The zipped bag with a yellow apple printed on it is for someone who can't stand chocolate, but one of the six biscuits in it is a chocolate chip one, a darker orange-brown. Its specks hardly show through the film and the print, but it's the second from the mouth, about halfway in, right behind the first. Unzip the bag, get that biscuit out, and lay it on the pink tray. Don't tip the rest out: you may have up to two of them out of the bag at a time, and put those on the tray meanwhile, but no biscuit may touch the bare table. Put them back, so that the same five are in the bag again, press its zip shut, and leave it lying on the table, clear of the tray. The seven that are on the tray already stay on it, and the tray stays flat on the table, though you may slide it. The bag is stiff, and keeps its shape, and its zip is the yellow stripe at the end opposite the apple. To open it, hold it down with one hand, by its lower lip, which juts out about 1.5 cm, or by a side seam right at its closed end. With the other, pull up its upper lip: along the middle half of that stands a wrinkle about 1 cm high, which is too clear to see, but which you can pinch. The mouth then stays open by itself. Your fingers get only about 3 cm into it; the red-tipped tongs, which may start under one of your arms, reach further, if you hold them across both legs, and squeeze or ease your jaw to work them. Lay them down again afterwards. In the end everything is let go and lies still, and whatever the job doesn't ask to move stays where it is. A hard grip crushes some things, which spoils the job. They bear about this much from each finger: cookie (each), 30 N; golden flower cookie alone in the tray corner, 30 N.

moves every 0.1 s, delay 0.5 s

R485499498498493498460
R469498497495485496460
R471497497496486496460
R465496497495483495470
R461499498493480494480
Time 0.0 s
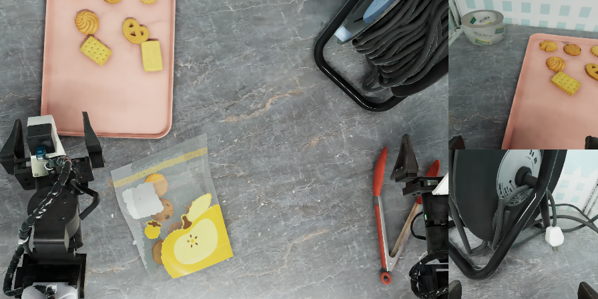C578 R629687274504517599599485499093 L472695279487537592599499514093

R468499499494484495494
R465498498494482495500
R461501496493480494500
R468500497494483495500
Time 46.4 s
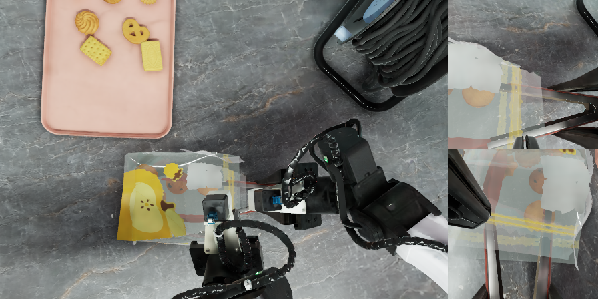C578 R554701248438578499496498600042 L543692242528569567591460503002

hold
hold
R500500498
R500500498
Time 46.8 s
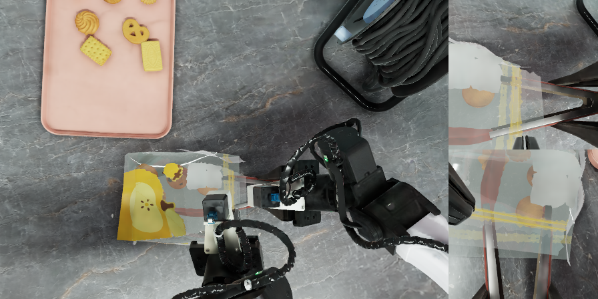C578 R555701250439579503499495600042 L543692242528569567591460503002

R500500497
R500500497
R501500498
R501500497
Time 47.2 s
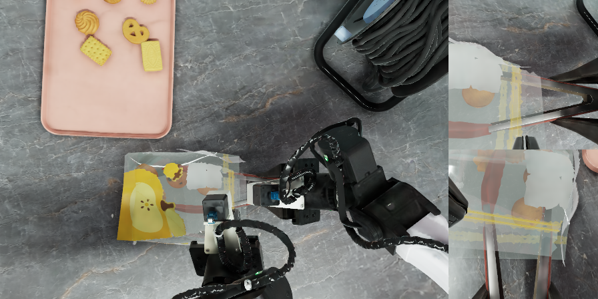C578 R554701251439579504499494600042 L543692242528569567591460503002

R500500498
R501500496499499500495
R501499495499499500495
R501499494499499500494
R501499493
R501498493
R501496494
R500495495
R499494497
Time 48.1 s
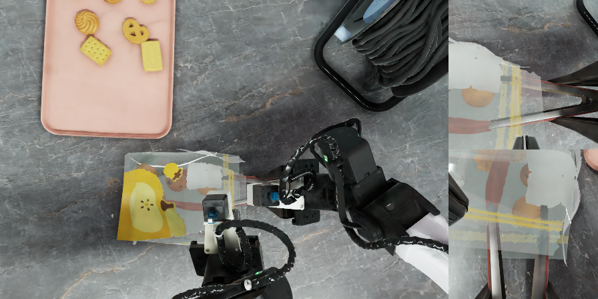C578 R555702250439579504499495600037 L543692242528569567591460503002

R499494497501500503500
R501493496501501505500
R501492496500502507500
R501491498500503509500
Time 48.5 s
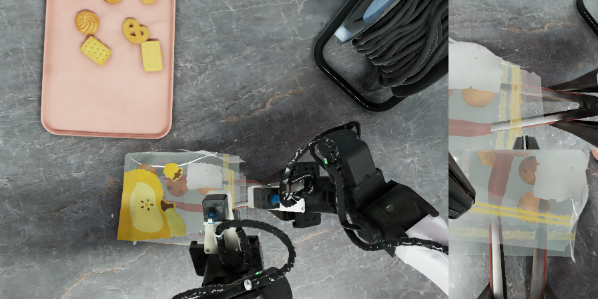C578 R556703249440580503499496600036 L543692242528569567591460503002

R499490504501503508500
R499491508502503507500
R498490512503503505500
R498491513502503504500
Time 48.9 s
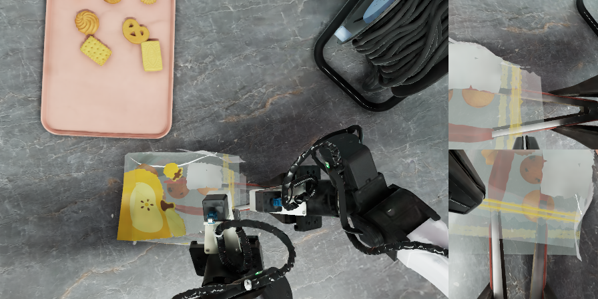C578 R556703246438579502499497600036 L543692242528569567591460503002

R499492511502502503500
R499493509502501503500
R498493508502501503500
R497493507502500503500
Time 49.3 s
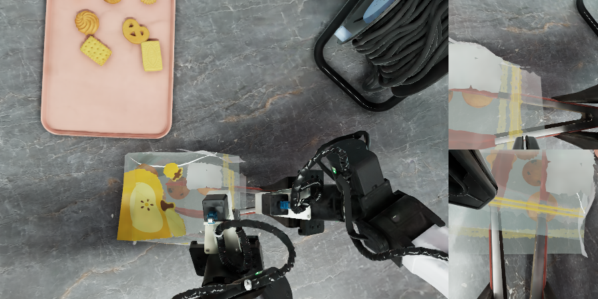C578 R557703246435576503502497600036 L543692242528569567591460503002

R497493507
R498494507
R498494507
R498494506
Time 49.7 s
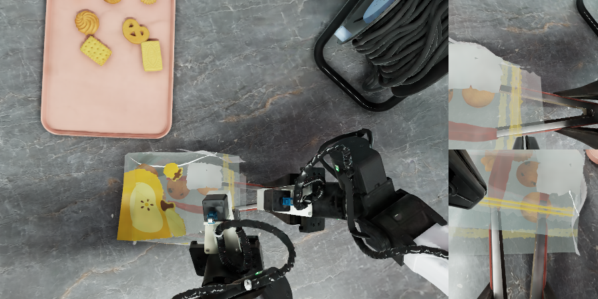C578 R557702247434575504504498600036 L543692242528569567591460503002

R497496504
R498497503
hold
hold
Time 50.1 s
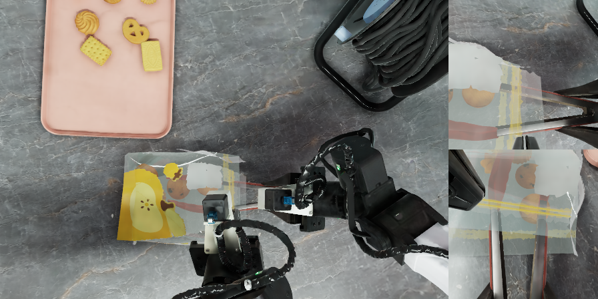C578 R557702248433575504504498600036 L543692242528569567591460503002

hold
R500502499
R500502499
R500502499
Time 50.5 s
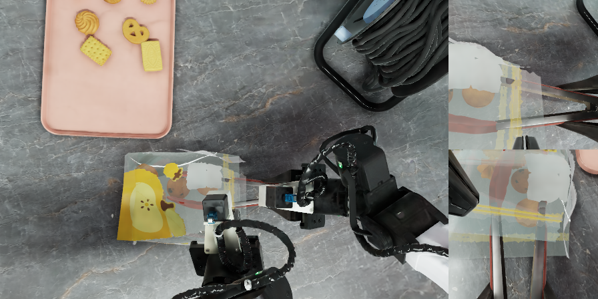C578 R556700249432573506504496600036 L543692242528569567591460503002

R500502499
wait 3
R502502499500501498505
R503503498499501496505
R503503498500501495500
R503503499500501493500
R502504499500501492500
R501504499500501491500
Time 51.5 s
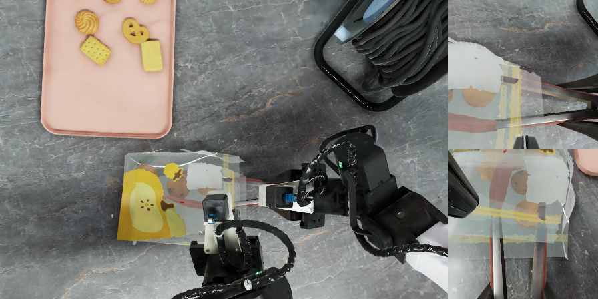C578 R556700249432573506504496600036 L543692242528569567591460503002

R501506498500501491500
R501508498499501490500
R500507498499500491500
R498506499500500492500
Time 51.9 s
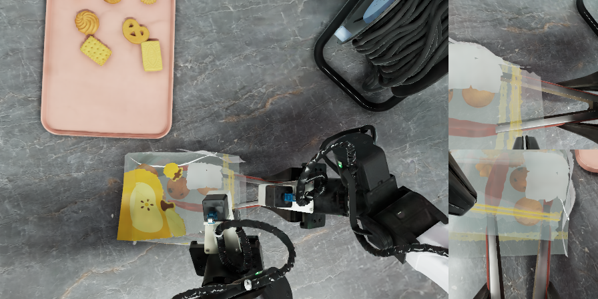C578 R556700249434575506504495600040 L543692242528569567591460503002

R501505499500500494500
R503505499500501495500
R504506499499501496500
R504505499499501496500
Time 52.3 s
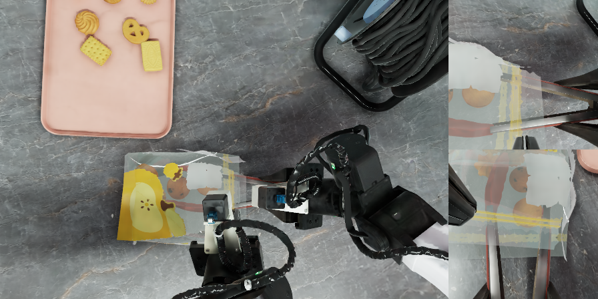C578 R555700249438578506503494600041 L543692242528569567591460503002

R503505499499501496500
R503505499499501496500
R503504499500501497500
R502503499
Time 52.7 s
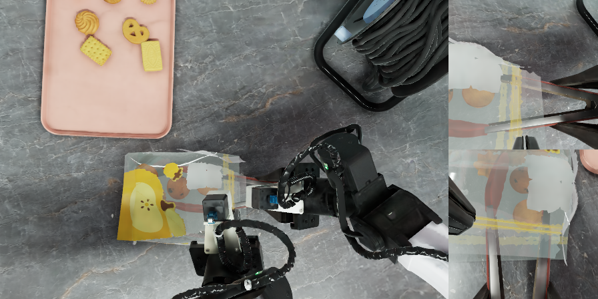C578 R554700249440579507503494600041 L543692242528569567591460503002

R502503499
R502502499
R501502499
R501502499
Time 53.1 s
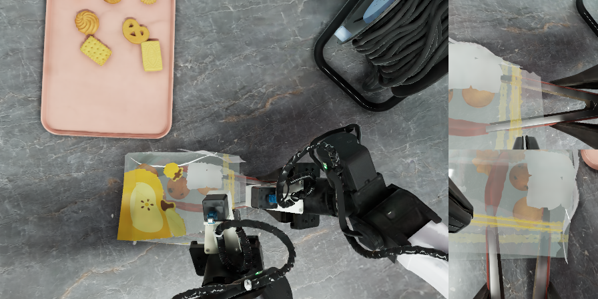C578 R554701249441581507503494600041 L543692242528569567591460503002

hold
hold
hold
hold
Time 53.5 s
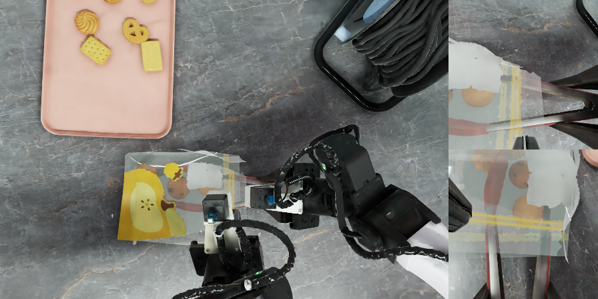C578 R555701249442581507503494600041 L543692242528569567591460503002

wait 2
R500501499499500500495
R500501499499500500495
R500501499499500500494
R500501499499500500494
R500501499499499500494
R500500499500499500495
hold
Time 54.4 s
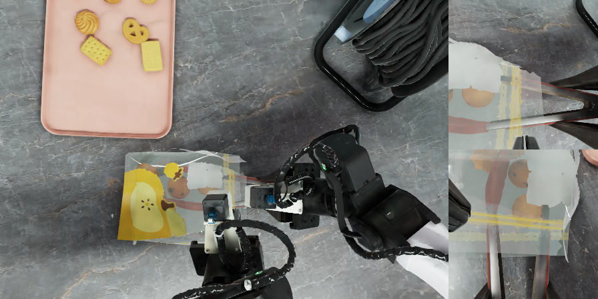C578 R555701249442581507503494600037 L543692242528568567591459503002

hold
hold
hold
hold
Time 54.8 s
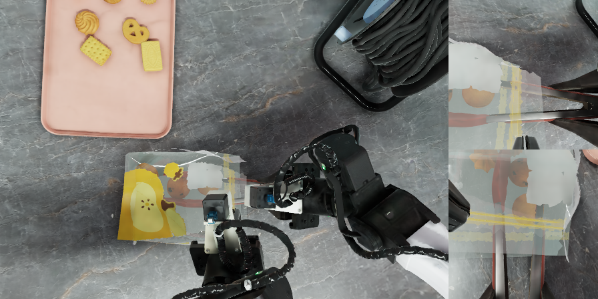C578 R555701249443582507504494600032 L543692242528569567591459503002

hold
R498497500500499506500
R496495501500499511500
R497494501500499514500
R498492505502500516500
R499490506503500514500
R499489506503501511500
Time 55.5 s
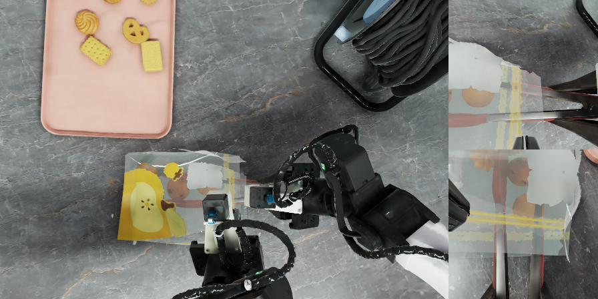C578 R555702249442582506503495600031 L543692242528569567591459503002

R500488506503501509500
R499488506504501508500
R499487506504501507500
R497486506504501506500
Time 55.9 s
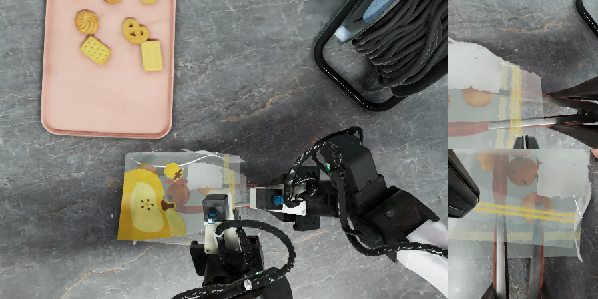C578 R556704247435576503503499600031 L543692242528569567591459503002

R497485506504501506500
R497486506504501505500
R497486506504501505500
R497487506504501505500
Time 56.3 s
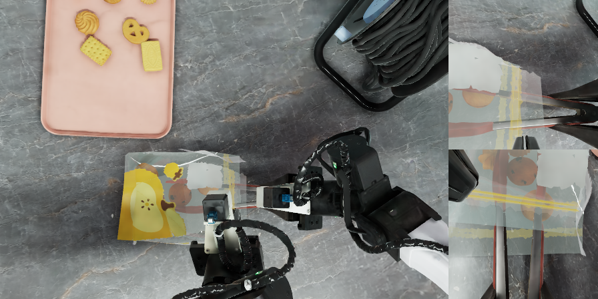C578 R557705247433574502504500600031 L543692242528569567591459503002

R498491504503500503500
R499496502
hold
hold
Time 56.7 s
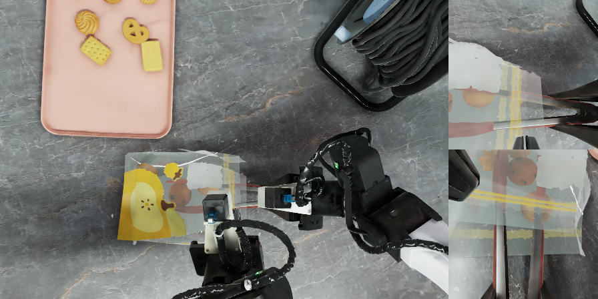C578 R557704248431572504504499600031 L543692242528569567591459503002

R508500497499498500500
R517499493499497500500
R530499491499496500500
R538500488500496500500
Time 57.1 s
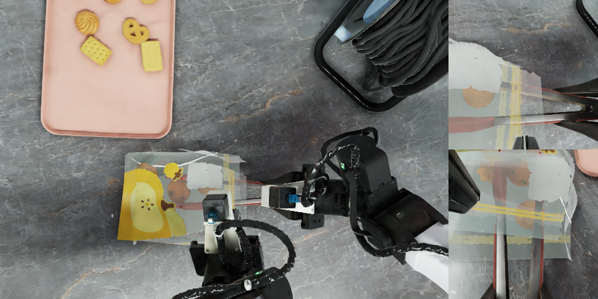C578 R556702249429570506504496600031 L543692242528569567591460503002

R542501486499495499500
R542503484499495499500
R541503483498494499500
R541503482498494499500
R542502484497497498500
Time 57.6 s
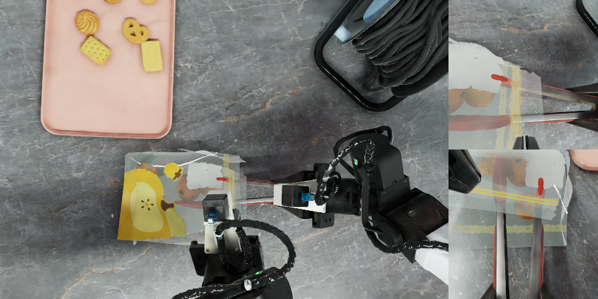C578 R564700249428569507505496600031 L543692242528569567591460503002

R543501485496499498500
R528502484496499498500
R523499494495504498500
R521496505495509497500
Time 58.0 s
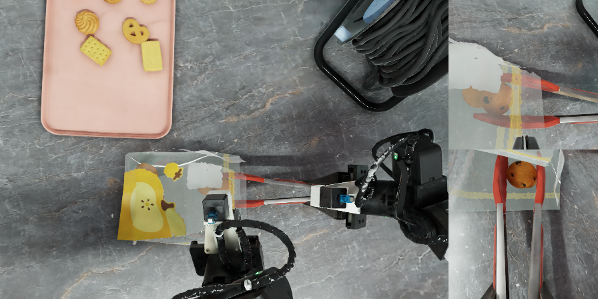C578 R578700249428569508506495600031 L543692242528569567591460503002

R520495509495510497500
R514493522496513496500
R506491532497515495500
R502493536497516495500
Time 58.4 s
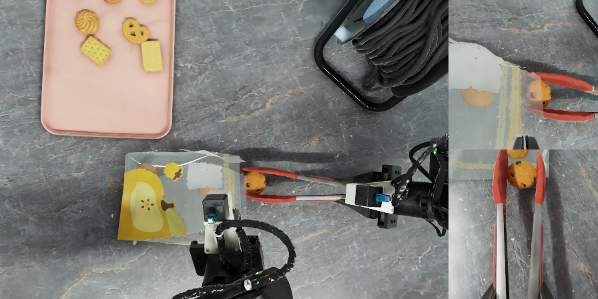C578 R590699249430570512511494599031 L543692242528569567591460503002

R492497537496514495500
R481502535495511495500
R479505529495508495500
R475505527496507495500
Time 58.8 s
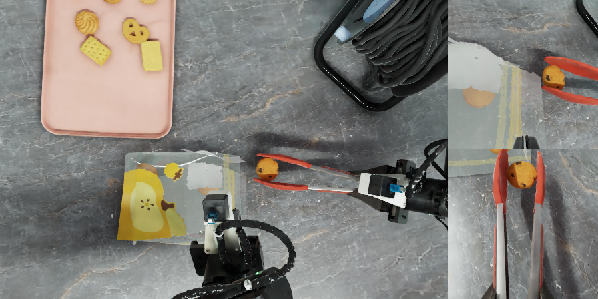C578 R594696255432571520522495597031 L543692242528569567591460503002

R472504527497506495500
R471504526497505495500
R467505524497503494500
R466507522497503494500
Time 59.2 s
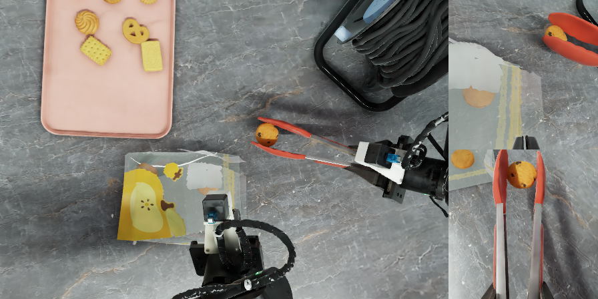C578 R589693265436572525531495595031 L543692242528569567591460503002

R468508519497502494500
R466510514497501493500
R465510512497499493500
R465510510497499493500
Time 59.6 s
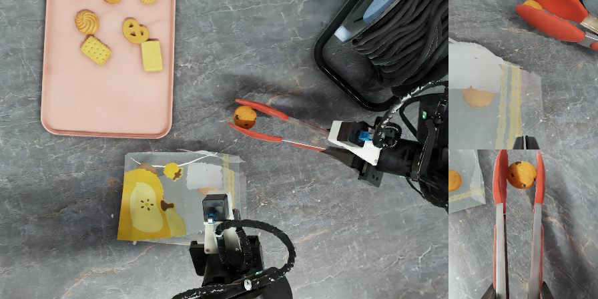C578 R579692272437574525533496594031 L543692242528569567591460503002

R464511508497498493500
R464513508496498492500
R466513507497498492500
R465513508497498492500
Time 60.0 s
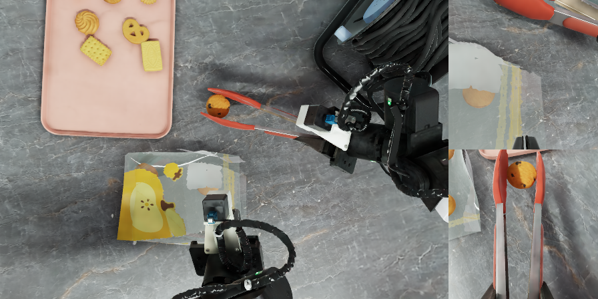C578 R566692276439575523531496595031 L543692242528569567591460503002

R465514507497498492500
R465513508498498492500
R470516507499498493500
R477518506499499493500
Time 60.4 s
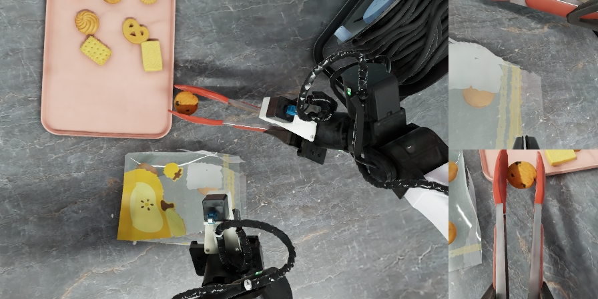C578 R553692279439577519525496597031 L543692242528569567591460503002

R483519506499500494500
R486518507500500494500
R491516505500501494500
R495518503500501494500
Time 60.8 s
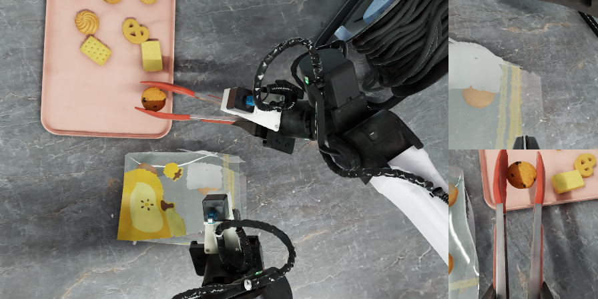C578 R540692281439578517520495598031 L543692242528569567591460503002

R497519502499501494500
R498522502499501495500
R498524502499500495500
R497524501499500495500
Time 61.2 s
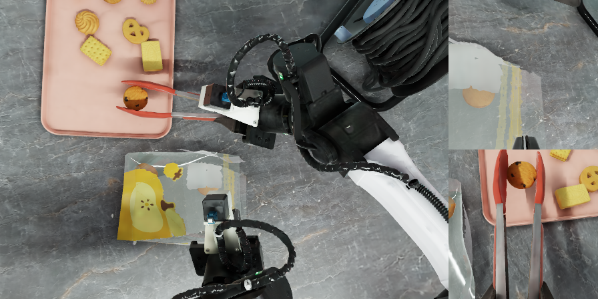C578 R535693283440578516519494598031 L543692242528569567591460503002

R496523501500500495500
R496521501500500495500
R497518502501500496500
R498517502501501496500
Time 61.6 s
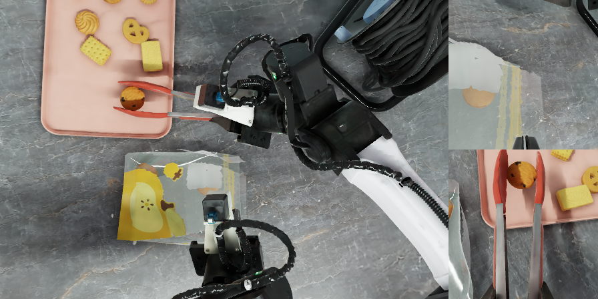C578 R534695283441579515518495598031 L543692242528569567591460503002

R499516503501501496500
R500517502500501495500
R500517501500501495500
R500516501500500496500
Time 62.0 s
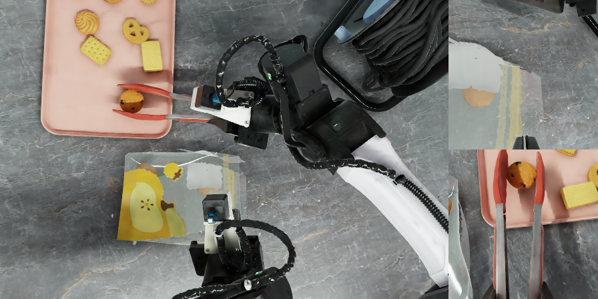C578 R534697282441580514518496598031 L543692242528569567591460503002

R500510501
R500502502
hold
hold
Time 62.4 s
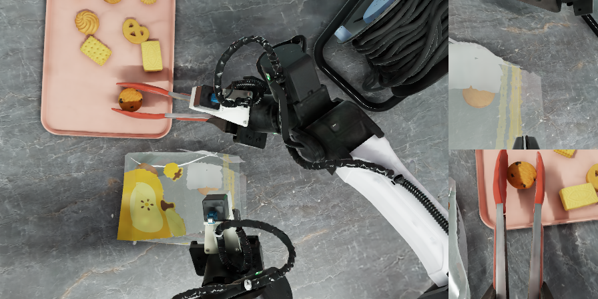C578 R533698283442580515518495598031 L543692242528569567591460503002

hold
R501500501500500499510
R501500500500500499511
R500500499500500500506
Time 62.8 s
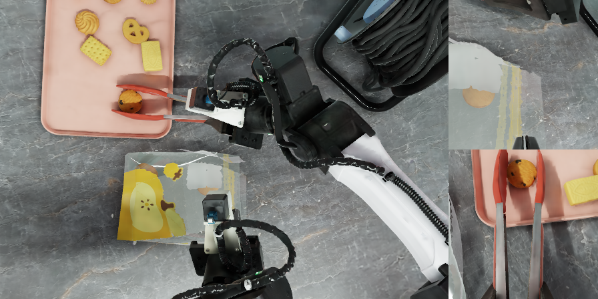C578 R533701283444581515518495598031 L543692242528569567591460503002

hold
hold
hold
R510490496500500502500
R520481495500500505500
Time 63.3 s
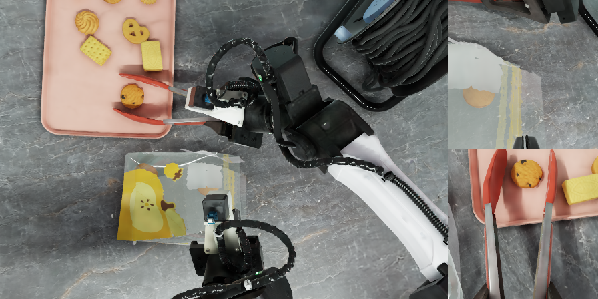C578 R533701283444582516519494598042 L543692242528569567591460503002

R533480492500502506500
R541474493502503508500
R537471497504503509500
R535474498505503509500 L502505500501500503499
R534478497505502509500 L503510500501500507499
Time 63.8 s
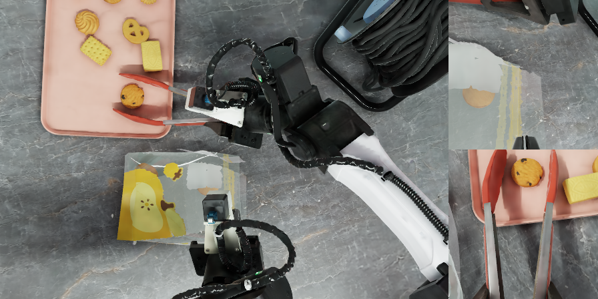C578 R535703282445582514518495598042 L543692242528569567591460503002

R538483493504502509500 L504514500501500510499
R540483494504502509500 L505517500501500513499
R540482494505502509500 L504519500501500515499
R538481494506502509500 L504520500501500516499
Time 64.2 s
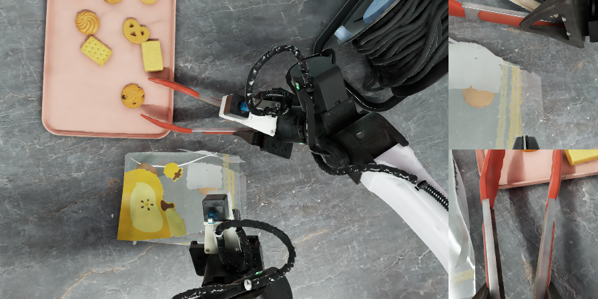C578 R549701280444581516524497597042 L543692242528569567592460503002

R537483490506502510500 L502519500501500516499
R536485486506502510500 L501518499501500515499
R534487484506502510500 L500517499501500515499
R531488481506503510500 L499516499501500514499
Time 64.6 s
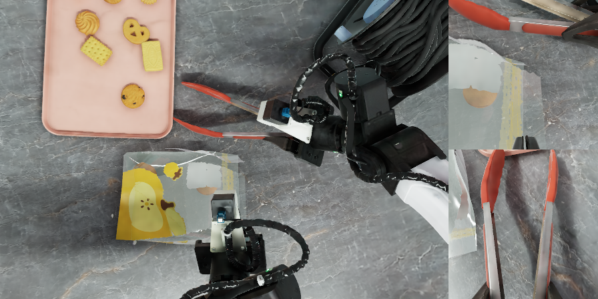C578 R563701277442579519529499596042 L544697242520571568596471503002

R529489479507503511500 L498514499501500513499
R529491477507504511500 L498513499501501512499
R529492476507504511500 L497511499501501510499
R529492477507504511500 L497510499501501509499
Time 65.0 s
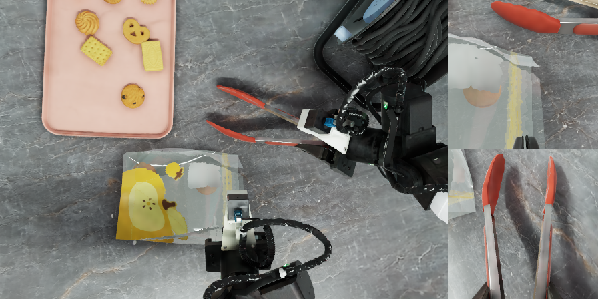C578 R576701273440577523534499594042 L546702243510572568598483503002

R528493477507504510500 L497510499501500508499
R527494475508503510500 L499508500501500506499
R525496472508503510500 L500506500501500504499
R524498471507502510500 L499506499500501503499
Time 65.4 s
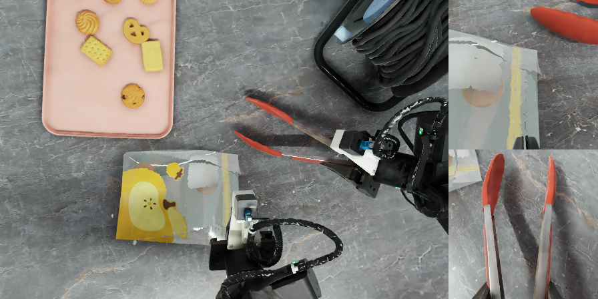C578 R589703265437572530542500591042 L546707242502573569600494503002

R521500472507501509500 L499504499500501503499
R516502475507500509500 L499502498500501503499
R510502477507498508500 L499501498500501503499
R506500481506498507500 L499500498500501503499
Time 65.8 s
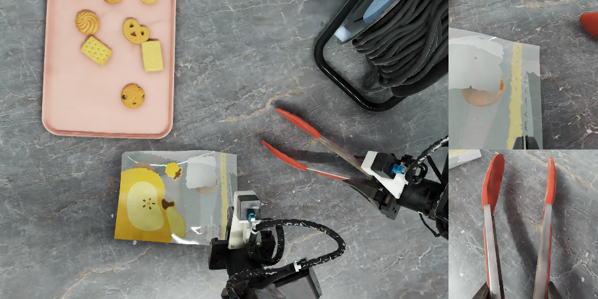C578 R599704258436568536549500587042 L546709243499572569600498503002

R501501487506497506500 L499500498500501503499
R498503490505497506500 L499500499500501503499
R496505492504497506500 L499500499500501503499
R496506493503498506500 L499500498500501503499
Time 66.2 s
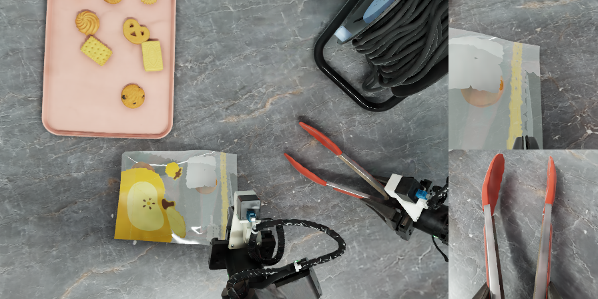C578 R609708249435563542555501583042 L546709243499572570600498503002

R497506493502498506500
R497506493502498506500
R497506493501499506500
R496505492501499505500
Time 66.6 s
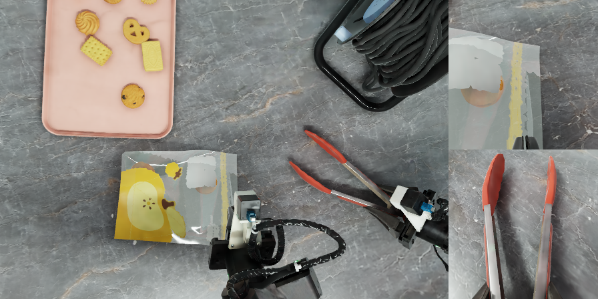C578 R611710247434560544554498584042 L546709243499572569600499503002

R496502493501499505500
R496500493500499505500
R496499493500499504500
R496499493499499504500
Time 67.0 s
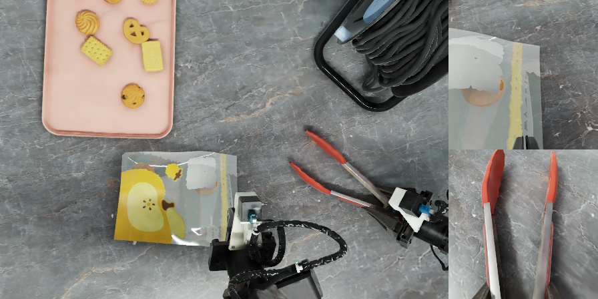C578 R611713246432558545554498584042 L546709242498572569600500502002

R496500493499499504500
R496499493499499504500
R496500493499499504500
R496499494499499503500
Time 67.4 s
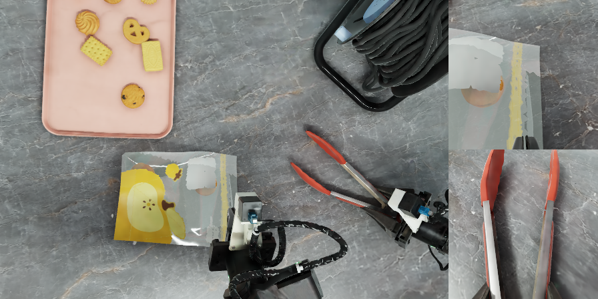C578 R611713246432557545554497584042 L546709242498572569600500502002

R497499496
R498499498
hold
hold
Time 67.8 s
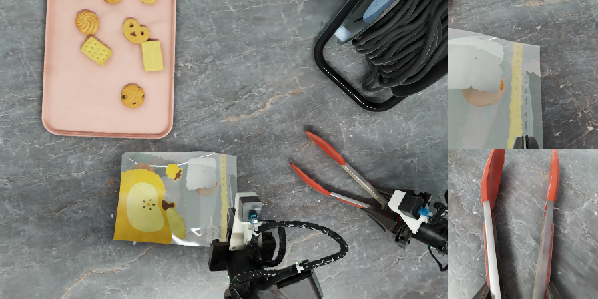C578 R611714246431557545553498585042 L546709242498572569600501502002

hold
hold
R500500500500501500538 L500500501500500500514
R500500500500501500538 L500500501500500500510
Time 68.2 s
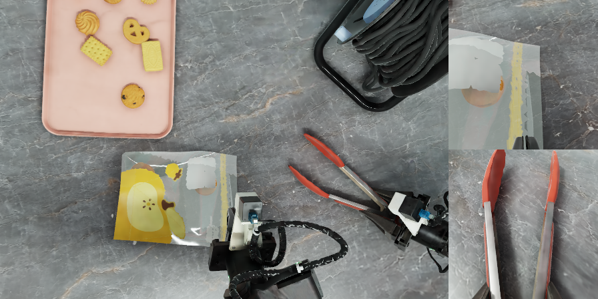C578 R610713245430555545553498585042 L545709242498572569600501502002

R500500500500501500520 L500500500500500500507
hold
R501500502
R501500502
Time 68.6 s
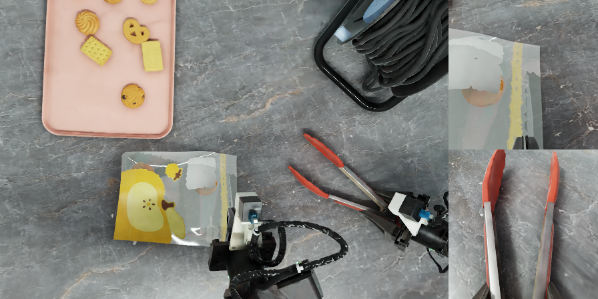C578 R610713245429555544552499585060 L545709242498572569600501502004

R501487502 L500485499
R501475501 L500471497
R501465501 L500461492
R501462501 L500454488
